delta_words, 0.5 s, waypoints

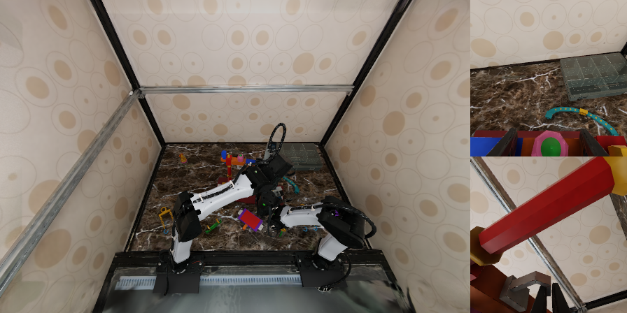R 134 670 460, 9 -2 100, -52 85 7, 3. L 145 594 476, 13 46 88, 99 2 -16, 55. Camera 897, 0 76 65, 100 0 0

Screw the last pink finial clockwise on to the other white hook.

R right 0 tipaway 0 close 3 L up 2 away 1 tipaway 0 close 5
